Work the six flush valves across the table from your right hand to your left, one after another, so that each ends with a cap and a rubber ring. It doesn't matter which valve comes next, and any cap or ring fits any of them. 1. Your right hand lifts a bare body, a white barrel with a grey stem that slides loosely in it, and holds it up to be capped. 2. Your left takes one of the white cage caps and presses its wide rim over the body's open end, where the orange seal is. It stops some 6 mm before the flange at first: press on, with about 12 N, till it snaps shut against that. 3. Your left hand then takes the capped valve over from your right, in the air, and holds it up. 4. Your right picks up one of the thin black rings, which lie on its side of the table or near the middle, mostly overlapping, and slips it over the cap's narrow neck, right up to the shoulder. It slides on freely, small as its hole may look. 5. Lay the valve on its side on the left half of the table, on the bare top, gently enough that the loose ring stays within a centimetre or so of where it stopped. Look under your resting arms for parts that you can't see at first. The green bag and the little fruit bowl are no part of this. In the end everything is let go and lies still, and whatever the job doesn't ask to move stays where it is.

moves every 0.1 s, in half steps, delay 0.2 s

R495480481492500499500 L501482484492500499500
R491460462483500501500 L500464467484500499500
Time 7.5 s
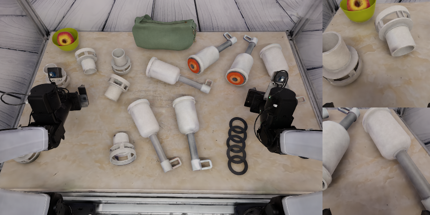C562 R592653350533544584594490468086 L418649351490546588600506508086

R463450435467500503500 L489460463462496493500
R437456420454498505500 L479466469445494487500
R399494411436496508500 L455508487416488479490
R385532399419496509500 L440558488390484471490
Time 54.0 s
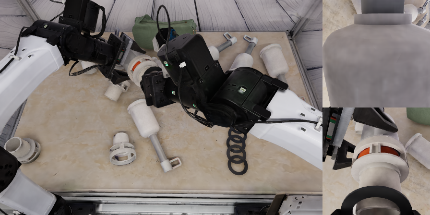C562 R493605325452565559587526542063 L482614348569567526546431556072

R492526503526504511490
R494518505537508515490
R494514509542510516490 L503496500
R493508518542512516490 L504496502
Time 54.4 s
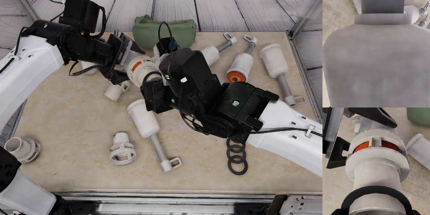C562 R493609325450559564586527543063 L482615347568568526546432556072

R491506524539510515490 L504494502
R487504530533510510490 L504494502
R487504533526508508490 L504496502
R482506536518506504490 L504496502
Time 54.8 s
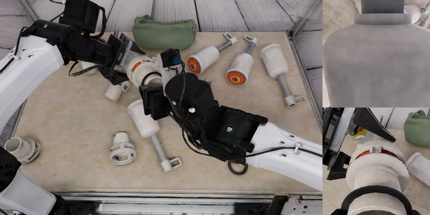C562 R491609328449540576586527544063 L482615347568568526546432557072

R482512536511504502490
R483516533507502500490
R480516530
R484510522
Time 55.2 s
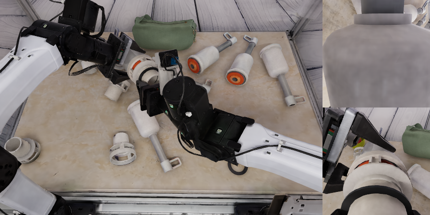C562 R489609332450532581587525543063 L482614348569567527545431557072

R489506516
R493506510
R493504508
R493504508
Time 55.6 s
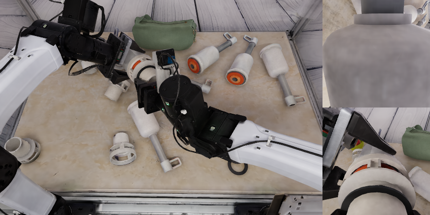C562 R488610334451531581587525543063 L482614348569567527545431556072

R493504508
R493504508
R495504504
R497502502
hold
L502500496
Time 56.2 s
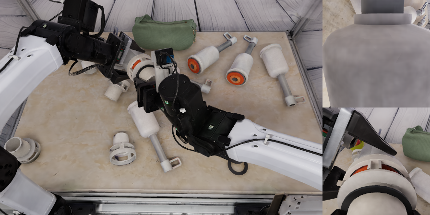C562 R487610335451531581587524543063 L482614348569567528545431556072

L502500496
L502500496
R498502501500498500514 L502500496
R499500498500498500513 L502500496
R499502498500500500511 L502500496
